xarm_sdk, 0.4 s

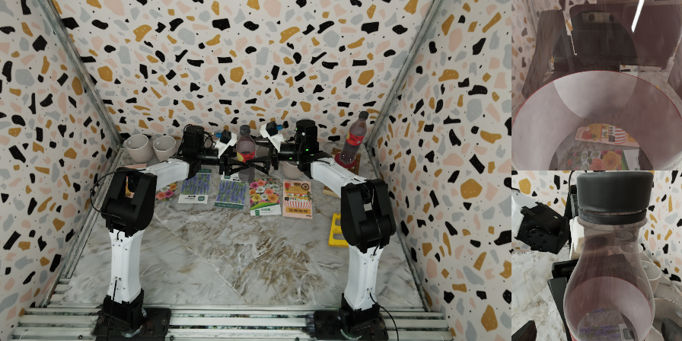R 454 -17 251, 14 98 -15, 99 -15 -2, 95. L 463 5 204, 6 -99 -12, -100 -6 2, 60. Camera -138 -24 875, 63 -1 -77, 1 -100 2
right.set_servo_cartesian([454.3, -17.0, 250.8, -170.5, -81.4, 72.3])
right.set_gripper_position(846)
left.set_servo_cartesian([463.4, 4.5, 203.5, 171.7, -83.3, -78.5])
left.set_gripper_position(540)

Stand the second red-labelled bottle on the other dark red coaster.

right.set_servo_cartesian([463.9, -1.3, 249.8, -173.6, -81.4, 73.3])
right.set_gripper_position(848)
left.set_gripper_position(336)
